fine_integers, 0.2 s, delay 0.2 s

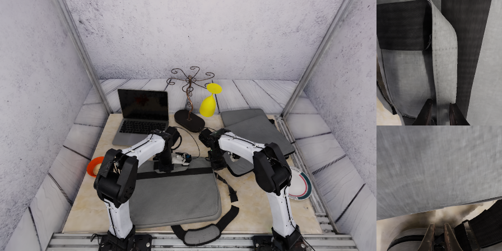R 333 -87 40, 0 -11 -99, -98 -22 2, 10. L 310 156 64, 0 -5 -100, -99 -11 0, 19. Camera -128 63 876, 66 0 -75, 0 -100 1
33333,-8694,4002,23827,-19121,1109,995,30960,15556,6445,23192,-20684,557,1856

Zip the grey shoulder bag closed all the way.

30871,-9223,3658,23541,-18850,1559,0,31210,15795,6414,23261,-20767,620,568
